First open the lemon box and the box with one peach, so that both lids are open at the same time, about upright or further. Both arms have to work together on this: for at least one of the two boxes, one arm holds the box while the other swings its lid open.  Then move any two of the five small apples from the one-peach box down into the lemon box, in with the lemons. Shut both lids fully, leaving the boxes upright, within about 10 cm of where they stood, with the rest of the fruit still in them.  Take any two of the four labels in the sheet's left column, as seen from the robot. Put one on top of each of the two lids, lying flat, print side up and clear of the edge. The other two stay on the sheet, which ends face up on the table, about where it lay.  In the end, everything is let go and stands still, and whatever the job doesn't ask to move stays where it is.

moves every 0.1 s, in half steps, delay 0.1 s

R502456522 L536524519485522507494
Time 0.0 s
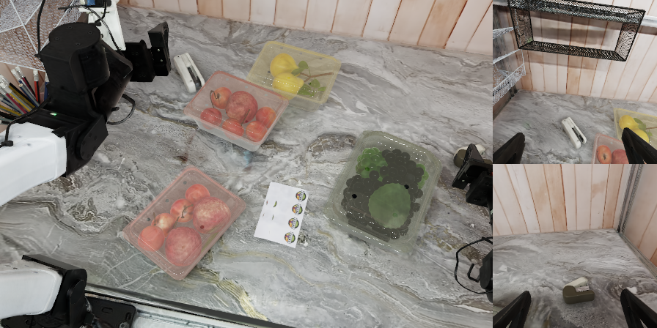C557 R607647349525515596597503475093 L456613387516513598599491486093

R503410546 L575550540468542513494
R478386574495494503500 L605566557455560519492
R448400586483490505500 L620566558451570520495
R405484578458482513492 L624568549451574520492
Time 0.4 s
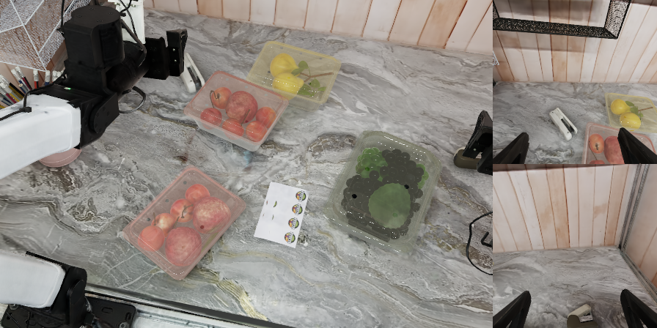C557 R606629357522508597597503477093 L465622394531530590595493470085

R387548565442480516492 L625574542447576521494
R378578555438480516491 L623582535445578521492
R376582553440480516495 L622584529443578520494
R376570553444482515493 L622588520441580520492
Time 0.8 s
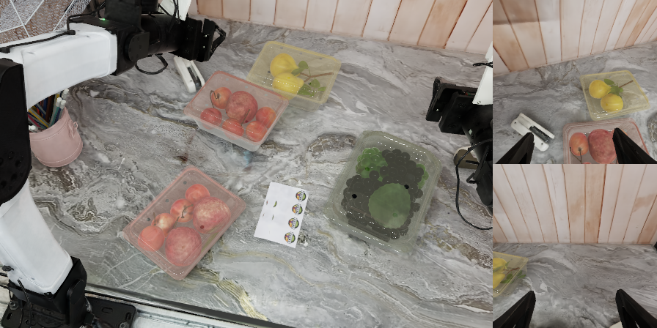C557 R586628370506528596600505492082 L483632408553554566581490442074

R376556553450482514495 L623590512439580520494
R376548553452480514493 L585568485452560516500
R374548552452480514495 L540546457465538509500
R371548550452478514493 L506526440475522505500
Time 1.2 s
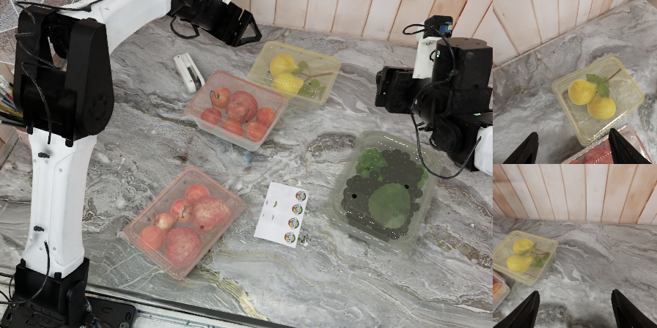C557 R565634382492550587599510503073 L500643417563570533560482422068

R365548549452476516495 L503502463486512501500
R362550544450474516493 L506492478493510497500
R362552542450472516495 L507488486497506496500
R405544517460480512500 L507486495499504496500
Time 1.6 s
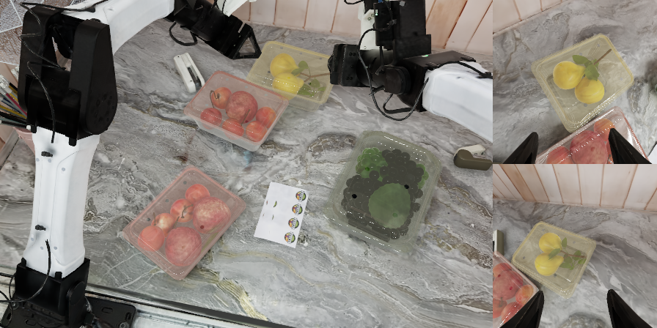C557 R544638394478564574597518513064 L500646411563574523556476421068

R449536492471490508500 L505490497
R487526474478496502500 L502490502
R495512485486498503500 L500494502
R496504493493500504500 L500496502
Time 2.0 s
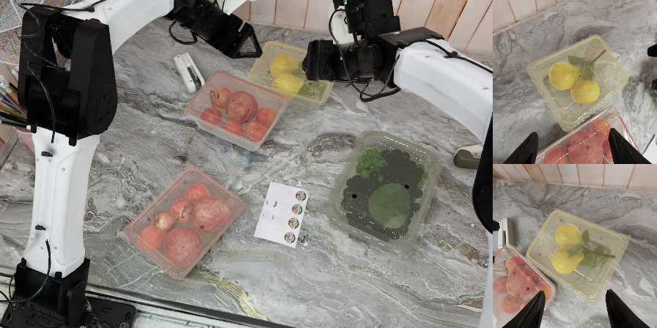C557 R536643396472572563596523517063 L501645411565573521555475420068

R496500499
R494500501
hold
hold
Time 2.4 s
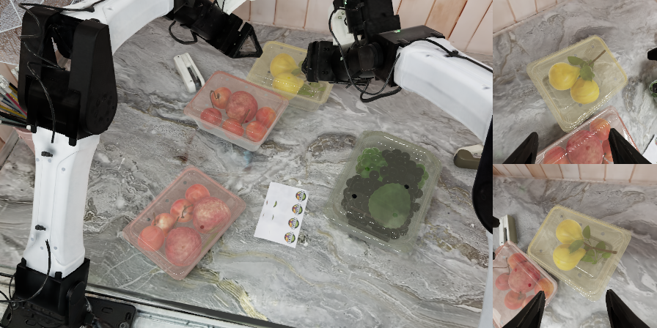C557 R535642395471573562596524516063 L501645411565573521555475420068

R500504502
R500506500
hold
hold
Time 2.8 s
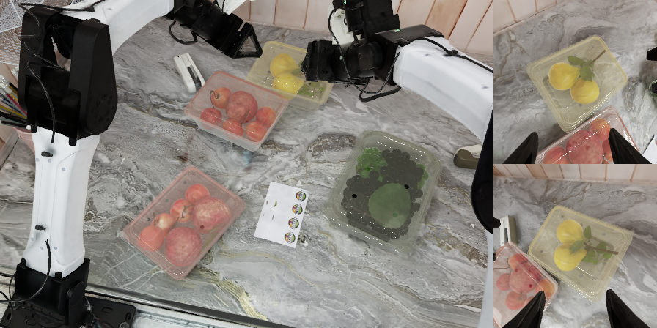C557 R535643395471573561596525516063 L501645411565573521555475420068

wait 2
R504514499498500500500 L508512498498498502500
R506530499496502501500 L513528495496496503500
R506544499492502502500 L519542494495494505500
R505558497490502502500 L524558489491494506500
R505560495490502502500 L522564487489494508500
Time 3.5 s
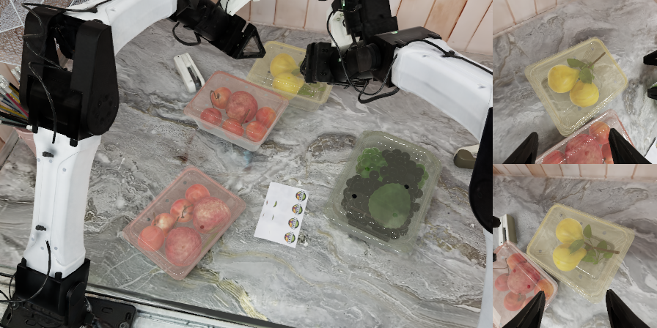C557 R535645395470574560595525516063 L503646411565573522555475420068

R509556496492504502500 L518570490489492508500
R508544498 L509572494489492508500
R506534501 L501574496489494506500
R504532501 L497574496491496506500
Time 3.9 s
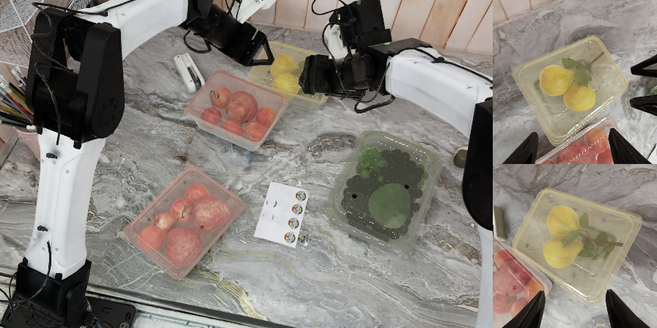C557 R535652395471576558596526514063 L506649409564574522557475422068

R502530502 L497572496491496506500
R504526499 L497566496493496505500
R504520499 L497558496493498505500
R505516497 L497550495493498505500
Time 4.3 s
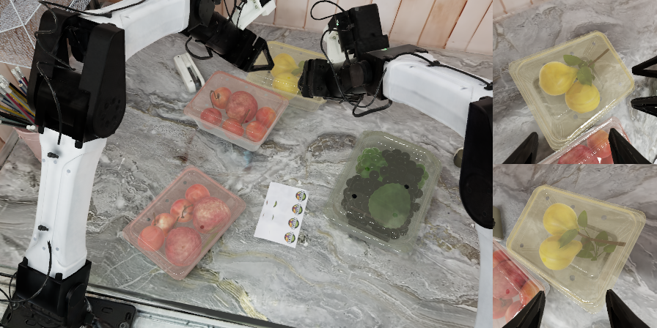C557 R535655395471576558595527513063 L506653409564574523557474422068

R504514497 L497546495493498505500
R505514497 L497548495491498506500
R505514497 L496548493491498506500
R505512497 L496544493491498506500
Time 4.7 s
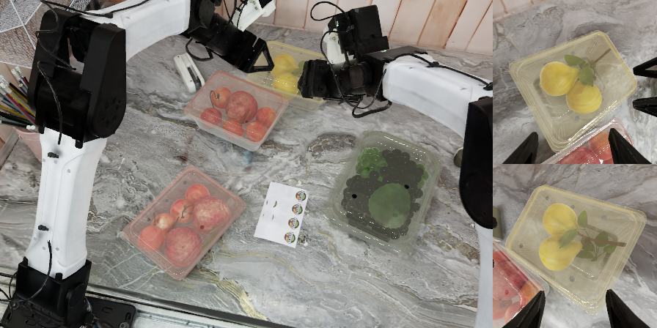C557 R535655395471576558595527513063 L506654410564574523558474422068

R504508499 L496530493493498505500
R502504500 L500512498
hold
hold
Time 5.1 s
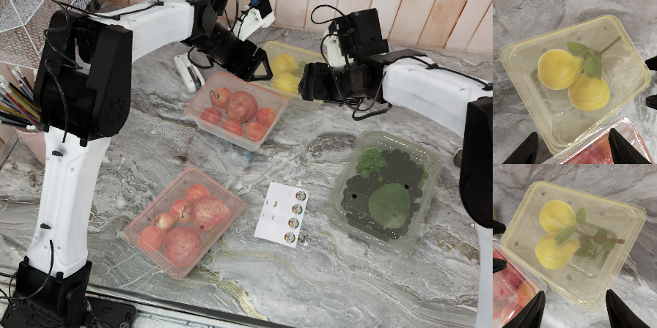C557 R535657395471576558595527513063 L506659409561576521559473424068

hold
hold
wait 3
L500496500
L500494502
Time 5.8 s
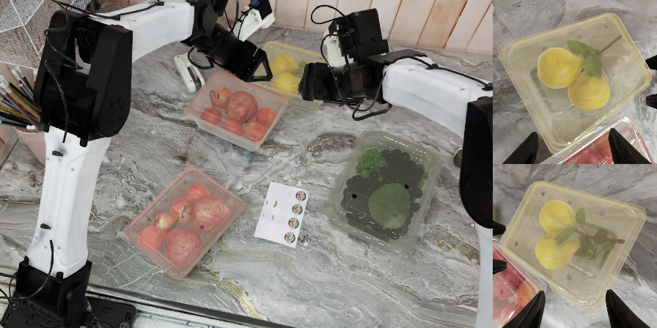C557 R535657395471576558595527513063 L506659408561576520559473424068

L500494502
R496500503 L506494501
R491500504 L512494498
R485500507 L515496495
R481494508 L519496494
R480486512 L519496494
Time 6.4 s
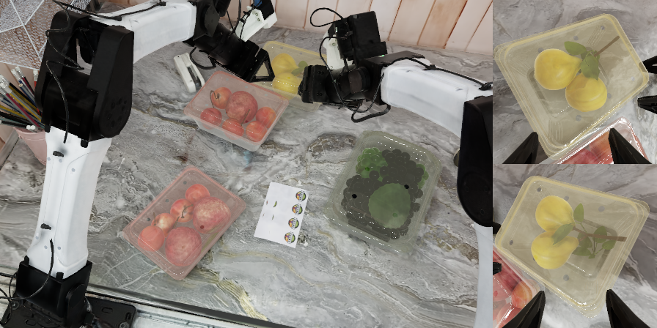C557 R535658395471577557596527512063 L507659408561577520559473424068

R478488511 L518494496
R477488509 L516494497
R477488507 L516494497
R476486503 L516492497
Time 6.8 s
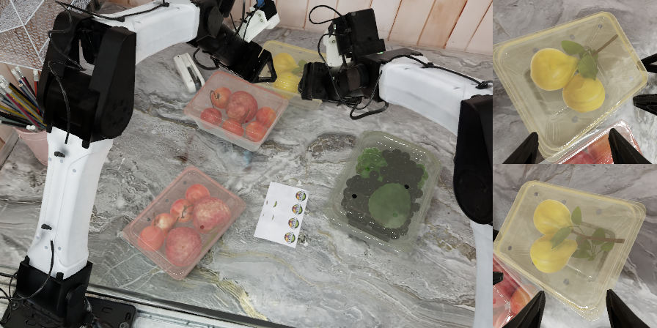C557 R535658397473577558596526510063 L508659408560577521560473425068

R478486502 L515492495
R476486503 L515494495501504496500
R476486501 L515494495503504495500
R478486502 L513494495503504495500
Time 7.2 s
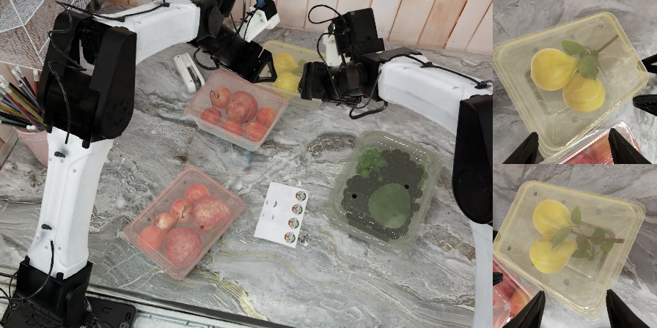C557 R535658397473577558596526510063 L508659408560577521561474425068

R480486500503494504500 L513494495501504496500
R482486502503494504500 L513494493501506496500
R482488504503494504500 L513494491501506496500
R482488504505496503500 L513494493501504496500
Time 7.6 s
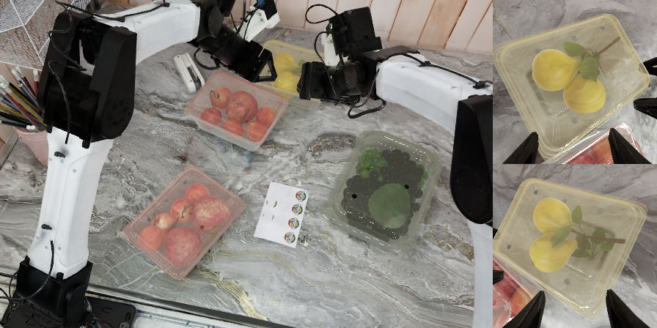C557 R535658396474578557596525510063 L508659408559577522561474425068

R484488503505496505500 L513496491
R484488503505496505500 L513496491
R484490503505496505500 L510496490
R484490503505496505500 L510496490
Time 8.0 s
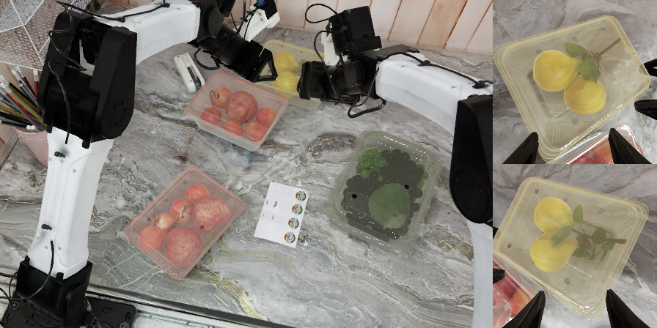C557 R535658396474578557596525509063 L508659409560577523561475425068

R486490503505496505500 L510496490
R486490503505496505500 L508496488
R486490503505496503500 L508496488
R486490503505496503500 L508496488
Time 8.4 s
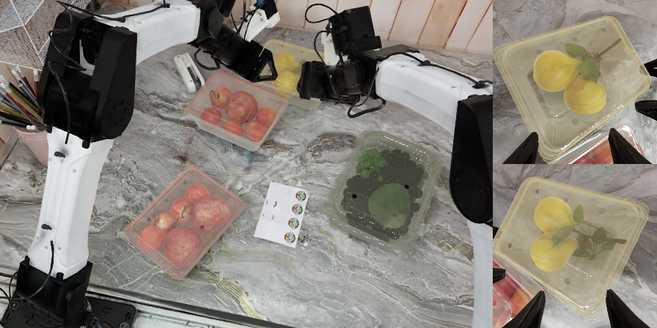C557 R535658397474578557596525509063 L508659409560577523561475425068

R486490503505496503500 L508494488
R486490503505496503500 L508496488
R486490503505496503500 L508496488
R486490503505496503500 L508496488
R486490503505496503500 L508496488
R486490503505496503500 L508494488
R488494502505496503500 L511496492
R489498504505496503500 L511496496
R489494504505496503500 L511490496
R489490504505496503500 L511486496
R489484504505496503500 L512480498
R489480506505496503500 L512472498
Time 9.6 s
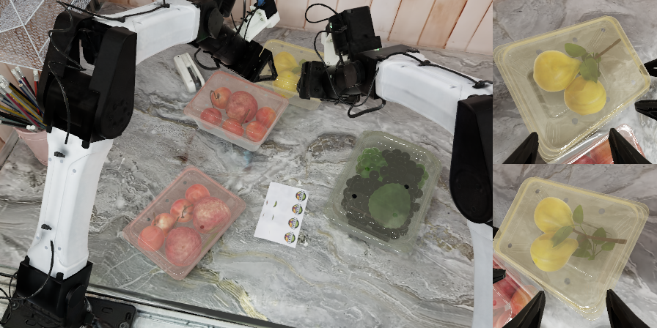C557 R535658397474578557596525509063 L508659409560577523561475425068

R489474506505496503500 L512468500
R489468506505496503500 L512470500501504496500
R489462508503496504500 L512470500
R491456508503496504500 L515468501501504496500
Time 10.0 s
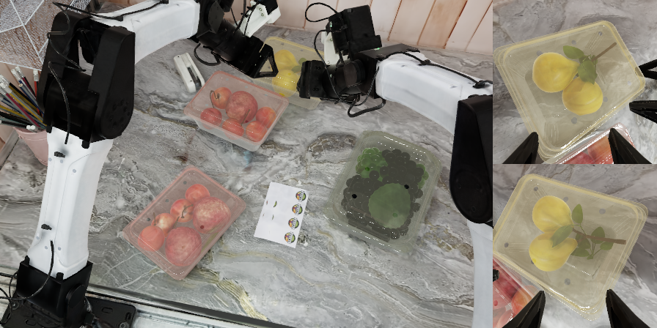C557 R535657397474578557596525509063 L508657409560577523561475425068

R492454510505496503500 L515460503503504495500
R492456510505496503500 L515456505503504495500
R494456511503496504500 L517458505503504493500
R494454511503496504500 L517458505503504493500
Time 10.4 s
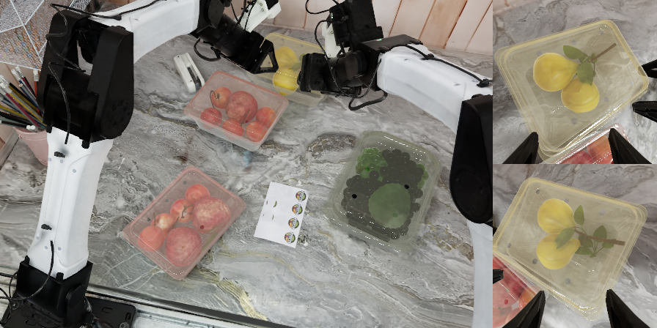C557 R535653398475578557596525509063 L508653410559577524562476425068

R496456513503496504500 L518460507503506493500
R496464513503496504500 L517464505503506493500
R496468513503494504500 L519468504501506496500
R498474513501494504500 L519476504501506496500
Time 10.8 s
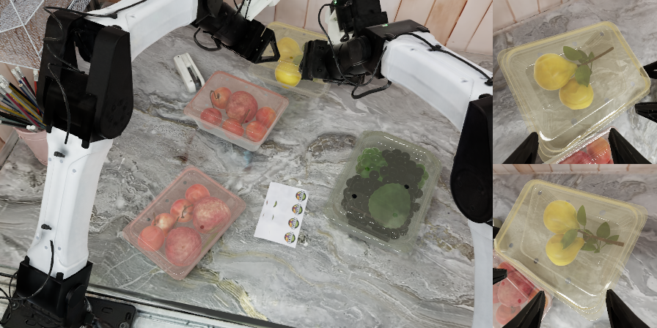C557 R535647400475577558596525509063 L509648412560575527561478424068

R498480513500494502500 L519480504499506496500
R498482513498494502500 L519488504497506496500
R498488509498492502500 L519496502495506497500
R495490507498492502500 L516500501495506497500
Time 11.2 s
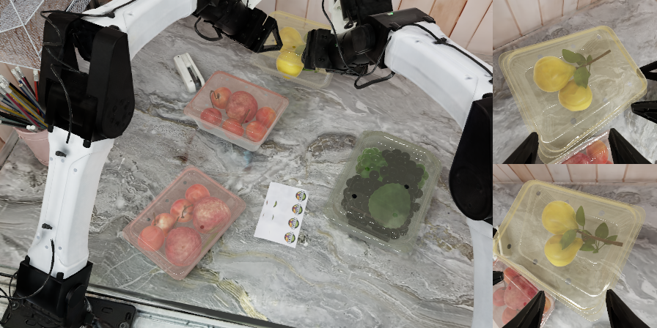C557 R536643402475576560596525508063 L510643414561574529561479424068

R495492505496492503500 L516504499495506497500
R495492505496492503500 L516504499495506497500
R495494503498492502500 L516506497495506497500
R494498499498492502500 L513508495494506499500
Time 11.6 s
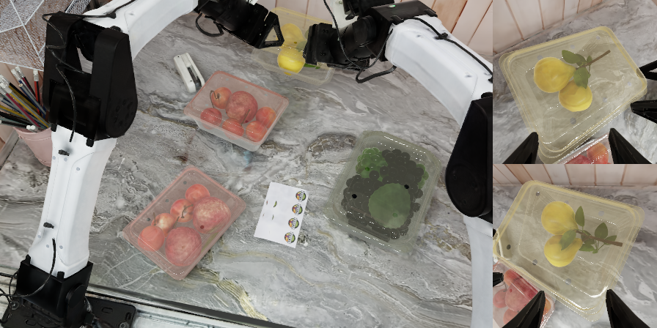C557 R536642403475577559597525508063 L510642415561573530561480424068

R491500498498490502500 L513512493494506499500
R491500498499492504500 L513512493494506499500
R491500498499492504500 L513512491495506497500
R491500498499492504500 L513512493495506497500
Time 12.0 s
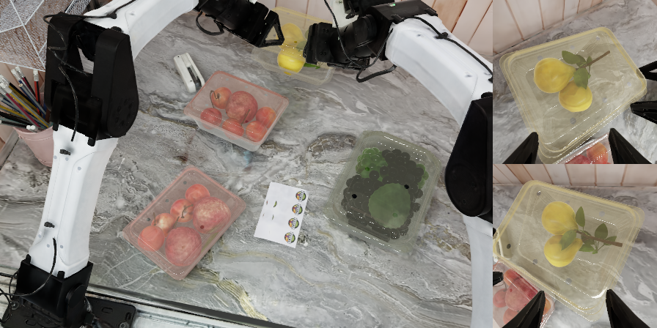C557 R536642403475577559597525509063 L510642416561573529561479424068

R494500499499494504500 L513510493495506497500
R492498500498494502500 L513508493497506496500
R492496502 L513500493497506496500
R494494501 L513496491499506496500
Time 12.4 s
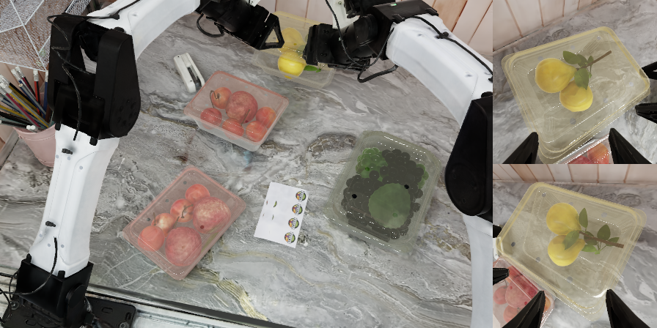C557 R536642403474577558596525510063 L511643416561574528561479424068

R494496501 L513496491499506496500
R494498501 L511498492499506496500
R494498501 L511498492499506496500
R494498501 L513498491499506496500
R494498501 L513498491499506496500
R494498501 L513498491499506496500
R494498501 L511498492499506496500
R494498501 L511498492499506496500
R494498501 L513498491499506496500
R494498501 L513498491499506496500
R494498501 L511498492499506496500
R494498501 L511498492499506496500
R496498499 L509498492499506496500
R500496498 L507498495499506496500
R504498497 L501498496499506496500
R507498495 L498498498499506496500
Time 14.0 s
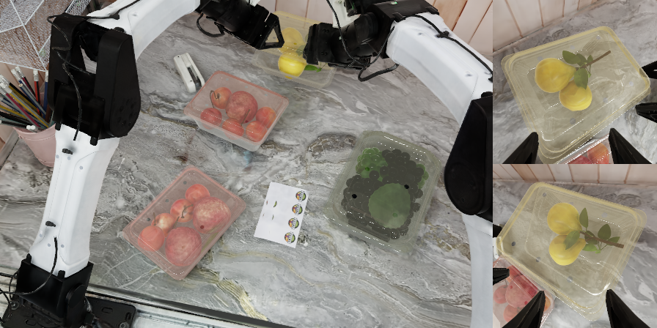C557 R536642403473578557596525511063 L511643416561574528561479424068

R513498493 L492498500497506496500
R518498490 L486498503497504496500
R536490485 L469494510499504496500
R553478481 L453490520
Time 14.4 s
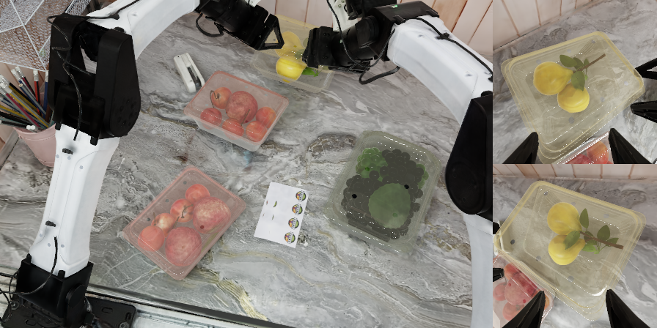C557 R536646402470578555595527513063 L511643415563574526558477422068

R556468485506506499500 L451492522
R569468490504514491500 L441502532501490506500
R574484493501520485500 L436514537502484512500
R580504492495522483500 L433520540501482514500
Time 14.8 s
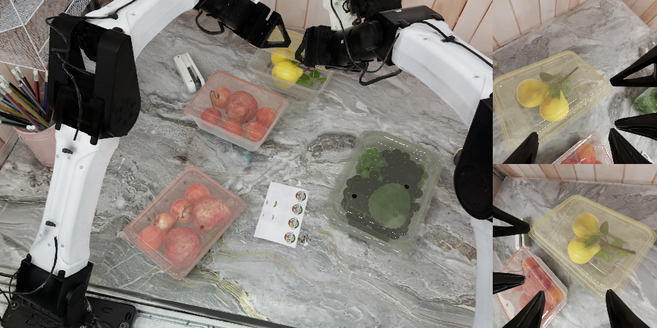C557 R532640401459572556591534523063 L514640412570569519550472418068

R584514489490524482500 L431522542503480516500
R586514491490526482500 L429522545504480518500
R578512491490524482500 L435520544503480516500
R566510495493522483500 L450520534503484516500
